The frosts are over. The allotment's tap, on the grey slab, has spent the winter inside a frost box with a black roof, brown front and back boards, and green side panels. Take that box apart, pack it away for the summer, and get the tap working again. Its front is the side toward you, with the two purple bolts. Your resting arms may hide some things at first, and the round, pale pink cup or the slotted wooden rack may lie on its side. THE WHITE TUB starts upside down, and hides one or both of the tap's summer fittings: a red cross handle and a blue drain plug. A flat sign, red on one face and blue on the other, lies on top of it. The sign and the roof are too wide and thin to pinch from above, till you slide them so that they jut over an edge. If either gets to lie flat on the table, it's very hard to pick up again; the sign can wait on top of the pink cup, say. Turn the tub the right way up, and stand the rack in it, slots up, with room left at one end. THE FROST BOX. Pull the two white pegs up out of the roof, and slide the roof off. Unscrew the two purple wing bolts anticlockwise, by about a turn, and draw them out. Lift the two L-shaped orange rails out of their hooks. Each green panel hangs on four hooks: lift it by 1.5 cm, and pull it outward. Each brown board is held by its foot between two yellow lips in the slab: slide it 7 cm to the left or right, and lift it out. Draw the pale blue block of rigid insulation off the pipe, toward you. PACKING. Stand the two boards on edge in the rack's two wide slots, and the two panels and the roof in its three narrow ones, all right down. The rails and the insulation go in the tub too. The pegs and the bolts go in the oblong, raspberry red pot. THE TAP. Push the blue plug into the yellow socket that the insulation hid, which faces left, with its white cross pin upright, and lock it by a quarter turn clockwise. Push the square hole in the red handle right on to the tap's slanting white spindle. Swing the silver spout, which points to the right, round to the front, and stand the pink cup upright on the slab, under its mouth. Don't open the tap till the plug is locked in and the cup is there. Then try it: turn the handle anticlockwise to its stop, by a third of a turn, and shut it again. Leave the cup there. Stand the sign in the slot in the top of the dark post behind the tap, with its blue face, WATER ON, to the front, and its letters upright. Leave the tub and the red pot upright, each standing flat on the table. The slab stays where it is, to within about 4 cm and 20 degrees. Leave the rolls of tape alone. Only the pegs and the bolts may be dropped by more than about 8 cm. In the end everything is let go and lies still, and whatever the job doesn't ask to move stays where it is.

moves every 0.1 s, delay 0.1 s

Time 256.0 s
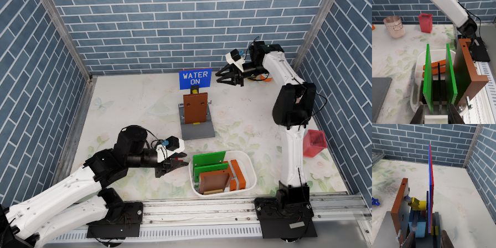C556 R530659408405530493491495599032 L497661329589542517518503402026

R486519461498501486509 L493534565504507493491
R484509472500501490500 L499527566506508491494
R488506485500502493500 L501521569509507489491
R493509490498502495500 L503512576512505487494
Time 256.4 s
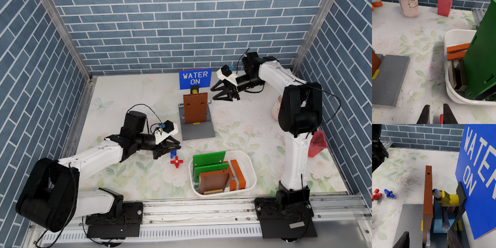C556 R524663396409539490488497599041 L493680351589543514519493402014

R498508494497503496500 L500512579513503486494
R501504496498502497500 L497516577512502486500
R502500497499502497500 L492520572510500488500
R502498496499502497500 L489522568509499489500
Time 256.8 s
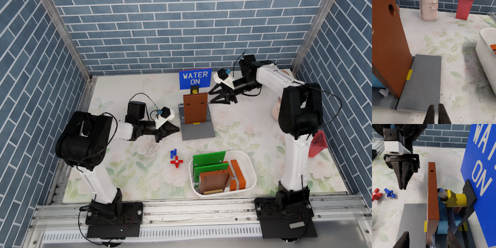C556 R523665395409541490489499599041 L490690377592533519521497402007

R502498496498502498500 L497519547507500492494
R502498495498501498500 L506518529504501494494
R502499495 L512513510501503495500
R502501496 L514510503500504496500
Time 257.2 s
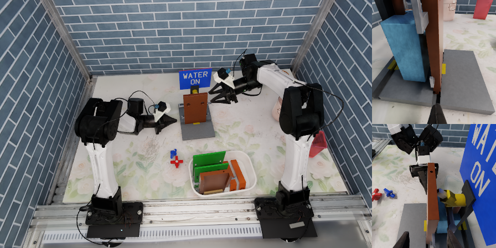C556 R524664395410542491490499599041 L488697390593527523524501403000

R501502498 L511506499500503497500
R501502498 L507503499500503498500
L504503499
L503504499
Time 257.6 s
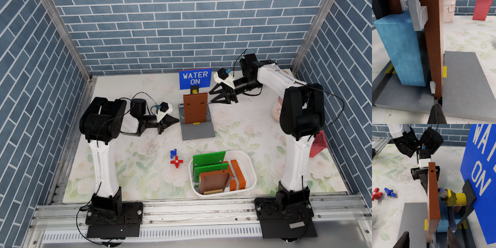C556 R524665395410542491490500600041 L490698390594525523523502403000

L503505499
L503505499498502499500
L503505498
L502503498
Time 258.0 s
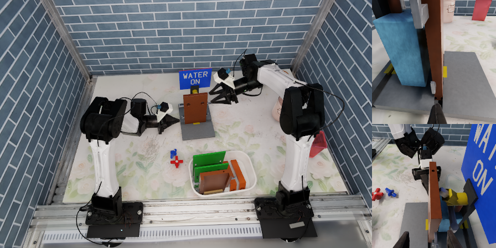C556 R524665394410542491490501600041 L491699390594525521522501402000

L502501499
hold
hold
hold
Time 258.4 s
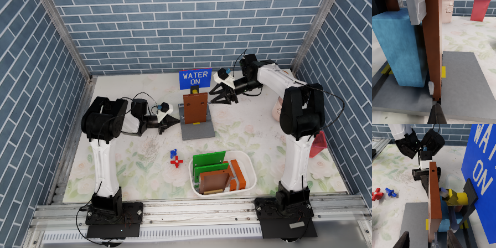C556 R524665394410542491490501600041 L491699390595525520521500402000

hold
R493500505501500500495 L503500500
R486500509502501500495 L506499501500499500500
R481499506502500500487 L509499501
R479500503501500500490 L509500502
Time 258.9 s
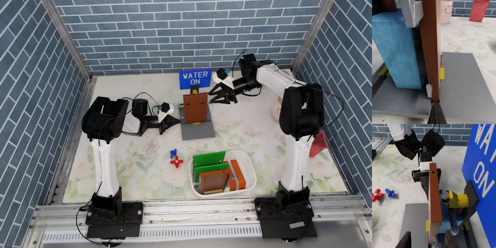C556 R521665394410542490490500599032 L493698389595524519520500402000

R483501499500500500488 L508501502
R488502497499501500492 L506501503
R493501498 L503501504501497502500
R497497500 L500502504500497502500
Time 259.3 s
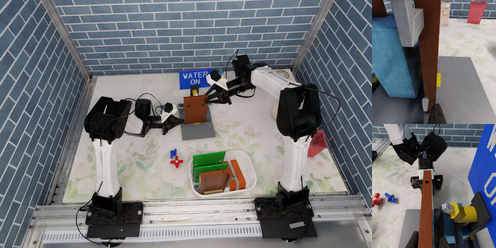C556 R517666393410542488488503599020 L496698388595524518519500402000

R498494503 L498502505500497502500
R499494502 L498502505500497501500
R499495502 L498502504500497501500
R499496502 L497502504500497501500
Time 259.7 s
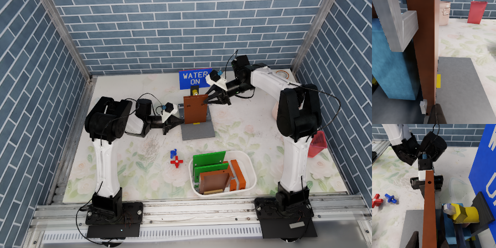C556 R517666393410542489489503599020 L496698389595524519519500402000

R499496501 L498502504
R499497501 L498502502
L498501502
hold
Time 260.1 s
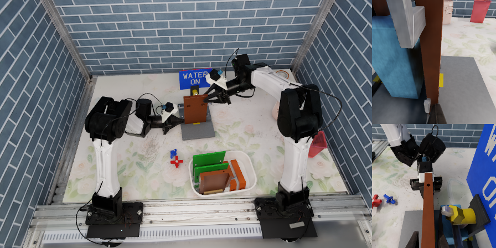C556 R516665393410542490490501599020 L496698390595524521521500402000

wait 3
R502501500 L503501499
R505501500 L506501499
R507501501 L508500500
R510501501 L510500500
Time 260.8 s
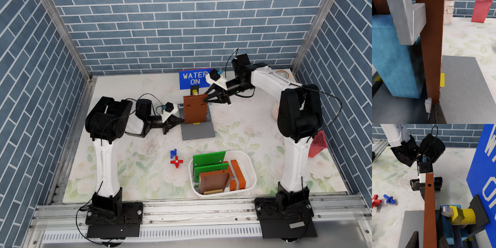C556 R516665393410543490490501599020 L496699390595525521522500402000

R511500501 L512499500
R512500501 L512498501
R513499503 L512497502
R512499503 L512496503
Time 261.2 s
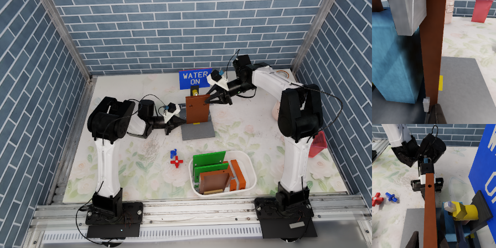C556 R519665392410543490489502599020 L499699389595525521522499402000

R511498503 L513496503
R511498503 L513497503
R511498503 L513497503
R512499503 L512497503
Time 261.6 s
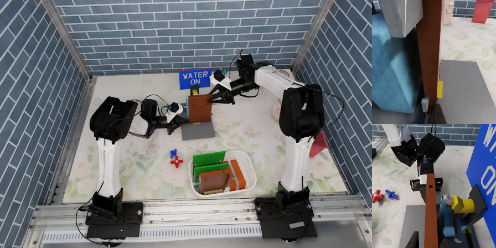C556 R521665393411544490489500599020 L502699390595525521522499402000

R512500503 L512496503
R511501503 L513496503
R511501503 L513496503
R510502503 L513496503
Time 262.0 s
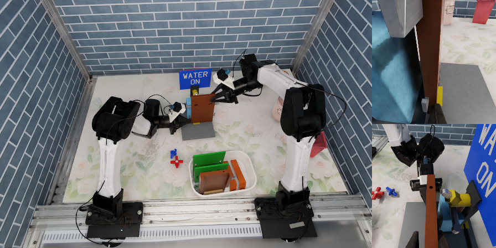C556 R524664393411544491490499599020 L505699390595525521522499402000

R510503503 L513497502
R511504503 L513497503
R511505503497499502500 L513496503
R511506503497499502500 L513496503
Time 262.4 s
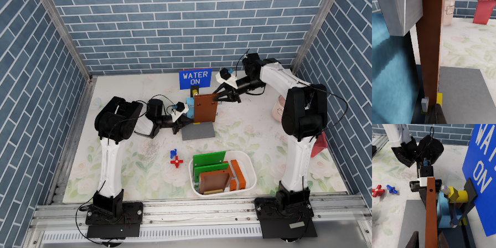C556 R527663393411544492489497599020 L508700391594525521522499402000

R510508503496499502500 L512496503
R510509503496500502500 L512496502
R510509503496500502500 L513496502
R510509503496500502500 L513496503
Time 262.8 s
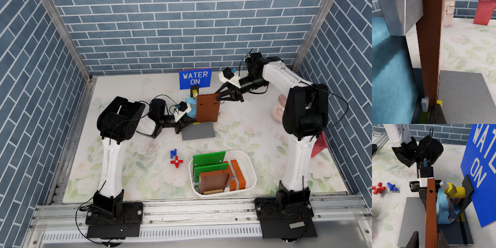C556 R529663394411545492489497599020 L510699391594525521522499402000

R510508503496500502500 L514496503
R510508503495499502500 L513496503
R508508503495499502500 L510496502
R505509502495500502500 L507496502
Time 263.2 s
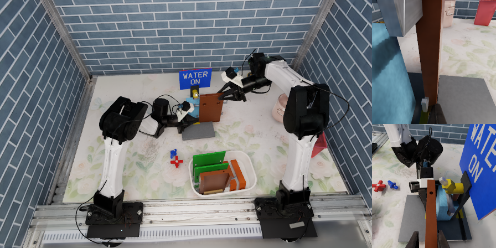C556 R532662395411545492489496599020 L513699391594525521522499402000

R503509501495500502500 L505496502
R502509501495500502500 L504496502
R502509501495500502500 L504496502
R503509501495500502500 L503496501
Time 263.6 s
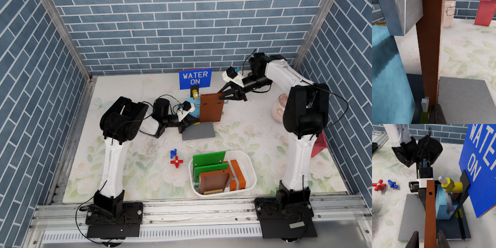C556 R532663394411545491489497599020 L514699391594525521522499402000

R502508501496500502500 L502497501
R502504501497500502500 L501498501
hold
R499497501
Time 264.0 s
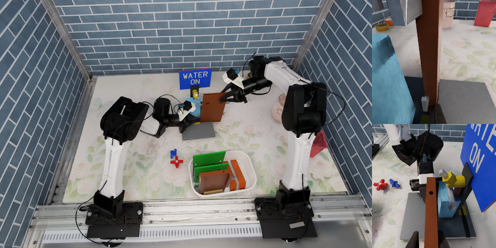C556 R533666394411544490489501599020 L514699391595525521521500402000

R499498500
hold
hold
hold
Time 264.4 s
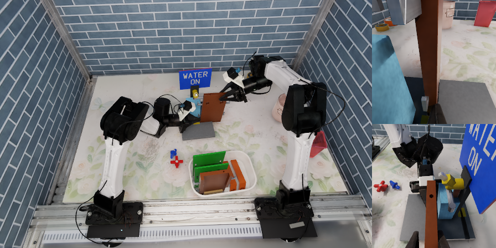C556 R533665395410543490489500599020 L515699392595525521521500402000

R500501500500500500481
R500501500500500500481
R500501500500500500489
R500501500500500500489
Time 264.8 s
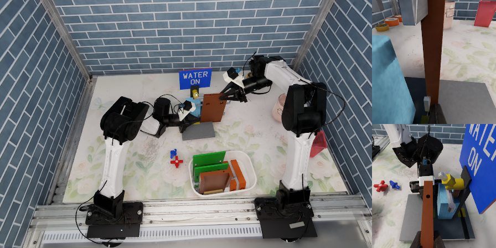C556 R533665395410543490489500599012 L515699392595525521521500402000

R500501500500500500489
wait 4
R500499499
R500497499
R500495498499500500490
R500493497
R500489498
R500484498
R500481499
R500480499
R500485499
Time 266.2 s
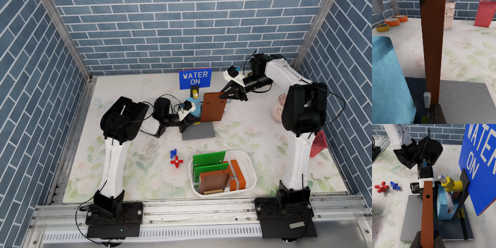C556 R533662395410543489488500599012 L515698392595525521522500402000

R500489499
R500492499
R500492500
R499492501
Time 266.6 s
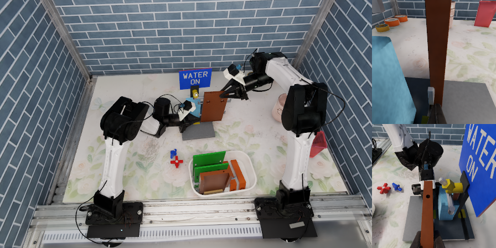C556 R533661394410543489488502599012 L515698392595525521522500402000

R499492501
R500493501
R500495500
R499496500
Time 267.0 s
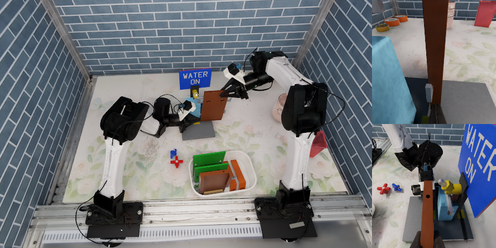C556 R533660395410543489488501599012 L515698392595525521522500402000

R499497500
R500497500
R500497500
R500498500
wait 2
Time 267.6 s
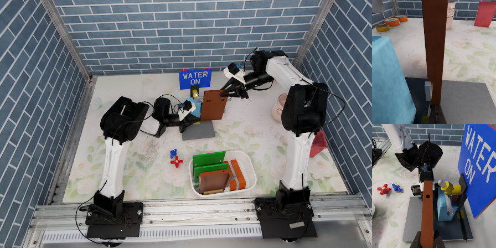C556 R533659395410543489488501599012 L515698392595525521522500402000

hold
R511497496 L489501494499503500500
R523495492499500500490 L478501488498505501500
R540492499501503499490 L456499488498504501500
R551490508504505499490 L435495491497500502500
R534491499504504497490 L438485481497498504514
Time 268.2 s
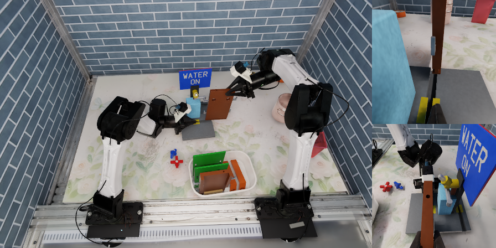C556 R543656396410543494493499600012 L504700390594527520522497402000

R512496486501502496490 L449482468495498506508
R482493459498498494490 L463476439493500509515
R461479441500496493490 L471473419490501511508
R452466430503496493490 L468470409489500513519
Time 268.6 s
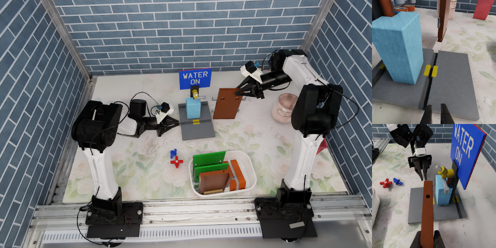C556 R543655388411544493494503600012 L489691377591534523527495404018

R451462430504498494490 L466471410489499515513
R456470430503500496490 L465474413489498516519
R461479431501502497490 L465478412487498516512
R471489432500502498490 L468481419488499514517
